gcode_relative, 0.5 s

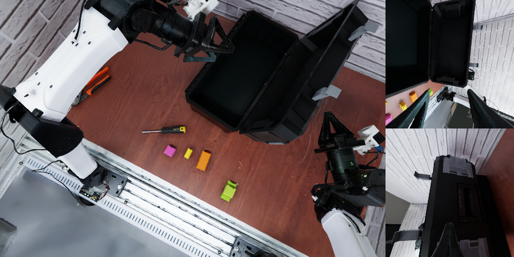R 434 -245 227, 83 56 -2, -2 0 -100, 0. L 417 73 323, 22 -84 -49, 0 -51 86, 65. Camera 143 3 754, 20 10 -97, 44 -90 -1

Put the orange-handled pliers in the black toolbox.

T2 G91 G1 X-16.9 Y47.4 Z-33.5 A7.4 B-0.5 C-2.0 S65.4
